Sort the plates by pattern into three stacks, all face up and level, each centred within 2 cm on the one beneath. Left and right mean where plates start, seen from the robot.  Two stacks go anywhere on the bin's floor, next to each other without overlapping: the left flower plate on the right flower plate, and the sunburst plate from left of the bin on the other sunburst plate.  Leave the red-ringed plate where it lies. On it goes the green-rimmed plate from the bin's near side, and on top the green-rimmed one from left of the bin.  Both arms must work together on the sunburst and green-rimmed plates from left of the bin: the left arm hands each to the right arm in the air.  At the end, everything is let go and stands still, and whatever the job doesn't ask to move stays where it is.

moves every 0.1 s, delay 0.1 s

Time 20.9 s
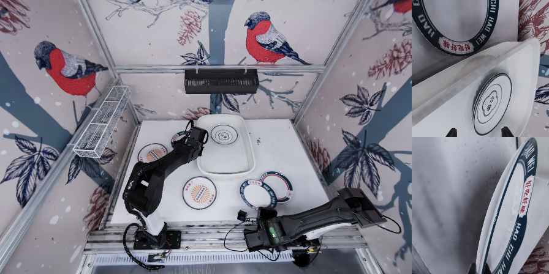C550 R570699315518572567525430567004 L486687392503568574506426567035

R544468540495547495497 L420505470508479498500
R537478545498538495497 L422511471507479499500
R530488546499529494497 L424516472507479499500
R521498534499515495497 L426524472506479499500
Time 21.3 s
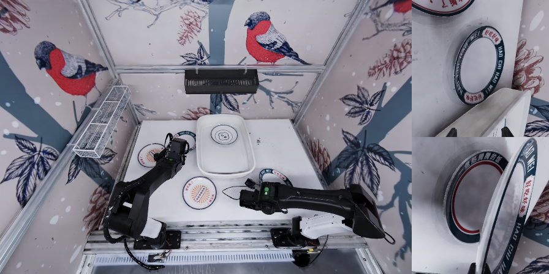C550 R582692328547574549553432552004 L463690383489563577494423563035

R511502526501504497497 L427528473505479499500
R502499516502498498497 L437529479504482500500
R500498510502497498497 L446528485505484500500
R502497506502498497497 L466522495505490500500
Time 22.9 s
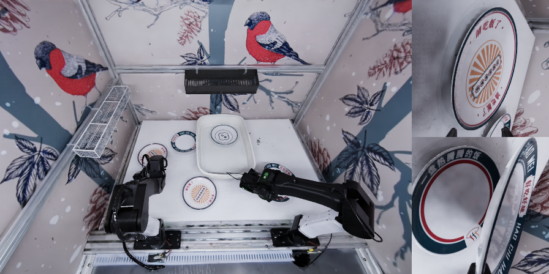C550 R586693336554572544554430548004 L433707373465559573476419553035

hold
hold
hold
hold
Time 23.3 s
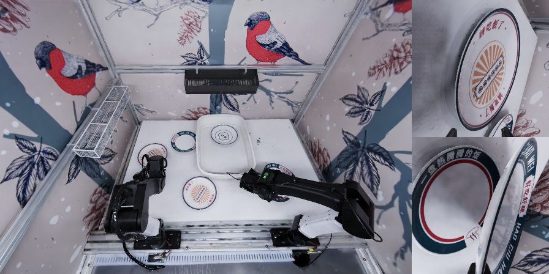C550 R586693336554572544554430548004 L433707372466559573476419554035

hold
R500509499
R502518499
R503529498
R503535498
R500531500
R497526502503500503497
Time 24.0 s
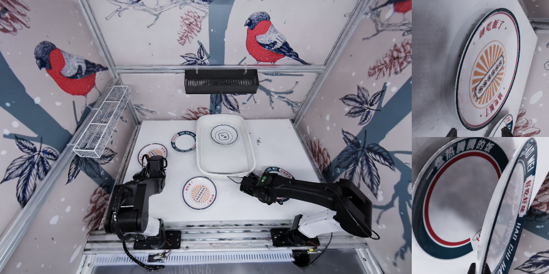C550 R588700334556571543552430549004 L433707372466559573476419554035

R496518503503500504497
R497513502502500503497
R497508502502500503515
R498505500501500502515
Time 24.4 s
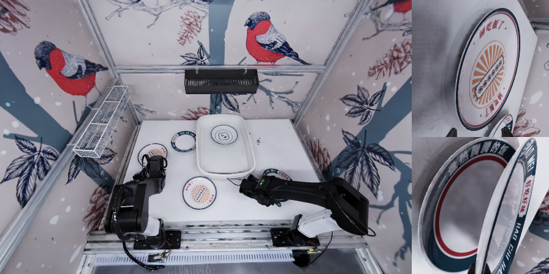C550 R588705335554572544553430548006 L433707372466559573475419554035

R498506498501500501530
R498507496500500501519
R497508496500500501529
R497509495500501502520
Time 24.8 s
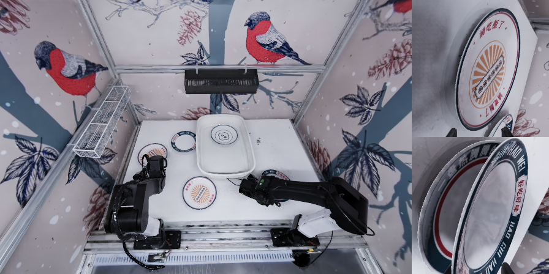C550 R588705335555571545553430548046 L433707372466559573475419554035

R496508495500501502530
R497508495500501503521
R493502494500502506511
R489497493500503508500
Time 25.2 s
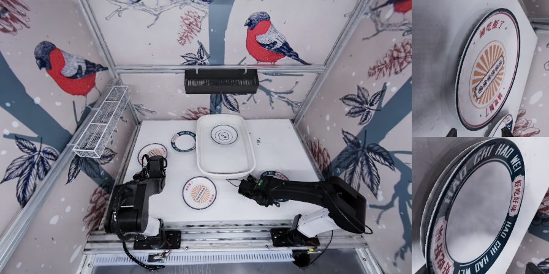C550 R587706335555571545552429547076 L433707372466559573475419554035

R476491489499508517460
R463486487497512526460
R450487483496517537477
R444492478494520542500
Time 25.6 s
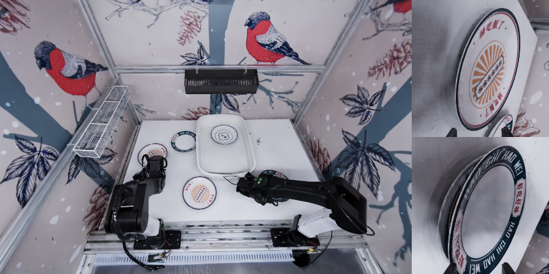C550 R581702335548576543564436543036 L433707372466559573475419554035

R440499474491522546500
R436503474490523548500
R432504477490523550500
R427503480491523552500
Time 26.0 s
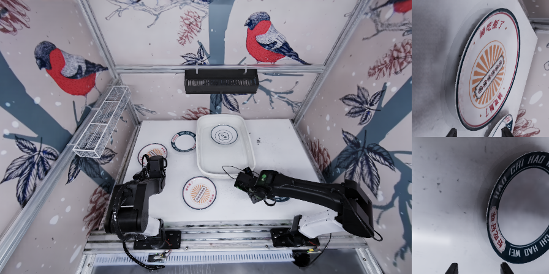C550 R566701329521592532591469527035 L433707372466559573475419554035

R424502482492523554500
R424502483492522555500
R425503484492521555500
R423500487492521556500
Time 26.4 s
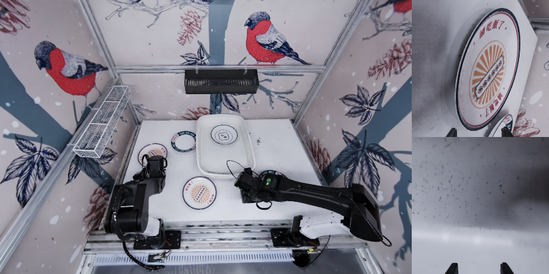C550 R550704326488595529599511505035 L433707372466559573475419554035

R423497491493520556500
R424492494494519556500
R428488497496517554500
R430485499497516552500
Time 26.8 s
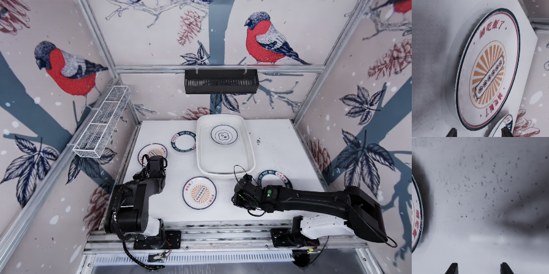C550 R537711323460586532586547483035 L433707372466559573475419554035

R438485501497513546500
R446485503498510541500
R456480504499507535500
R463477503501504529500
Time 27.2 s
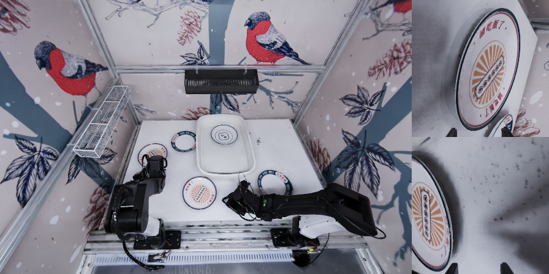C550 R526715324444573538567567470035 L433707372466559573475419554035

R470475500501500524500
R476477498501498519500
R481480496501497515500
R484483495501496512500
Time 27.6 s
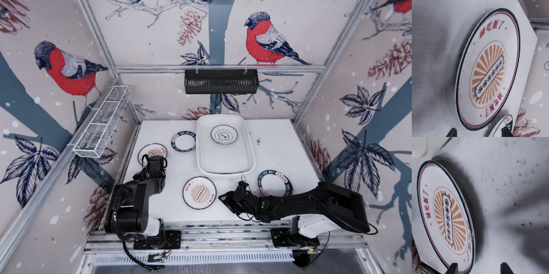C550 R522713326437566541558575468035 L433707372466559573475419554035

R485486494500496511500
R486487493500496510500
R487487493500496509500
R488488495500496508500
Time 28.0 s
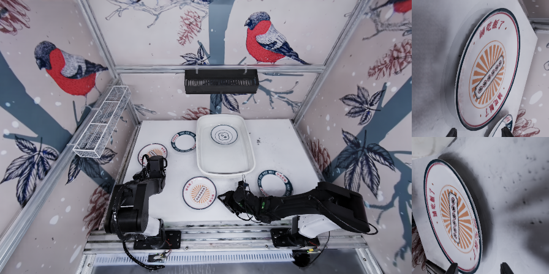C550 R521712325435564541556577469035 L433707372466559573475419554035

R491490497500497506500
R494492499501498505500
R497495500
R499497500
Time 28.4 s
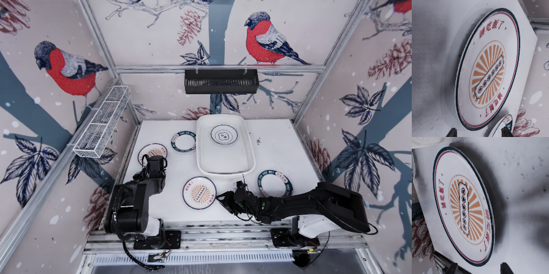C550 R519710324430560539552580470035 L433707372466559573475419554035

hold
hold
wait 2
R497510503
R494520504
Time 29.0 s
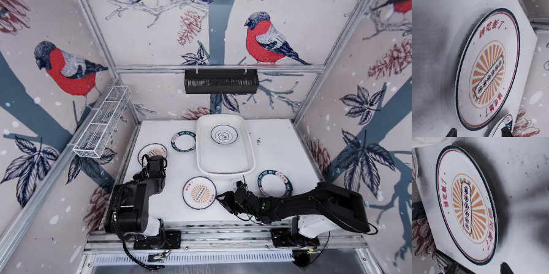C550 R518709324429559539551581470035 L433707372466559573475419554035

R494527505
R495527504
R494517505
R493510506502500503500
